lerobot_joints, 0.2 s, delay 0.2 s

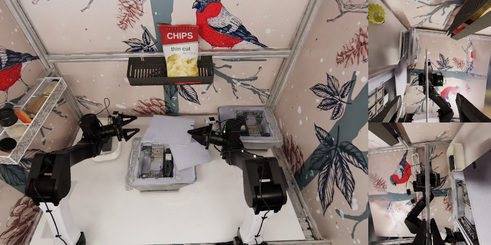R joints 4 102 56 43 -68 92, 416 -122 231, 32 95 -3, -10 0 -100, 4. L joints -2 114 71 41 69 -93, 474 125 230, 33 -94 -3, 9 0 100, 69. Camera -125 -85 900, 67 -1 -74, -3 -100 -1
{"right_j1.pos": 4.4, "right_j2.pos": 102.0, "right_j3.pos": 56.0, "right_j4.pos": 43.0, "right_j5.pos": -67.6, "right_j6.pos": 92.2, "right_grip.pos": 4, "left_j1.pos": -2.1, "left_j2.pos": 114.0, "left_j3.pos": 70.8, "left_j4.pos": 41.1, "left_j5.pos": 68.8, "left_j6.pos": -93.1, "left_grip.pos": 77}

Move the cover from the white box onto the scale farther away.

{"right_j1.pos": 3.6, "right_j2.pos": 100.6, "right_j3.pos": 53.9, "right_j4.pos": 42.1, "right_j5.pos": -53.3, "right_j6.pos": 93.0, "right_grip.pos": 0, "left_j1.pos": -0.4, "left_j2.pos": 113.5, "left_j3.pos": 74.8, "left_j4.pos": 26.5, "left_j5.pos": 57.7, "left_j6.pos": -76.1, "left_grip.pos": 78}
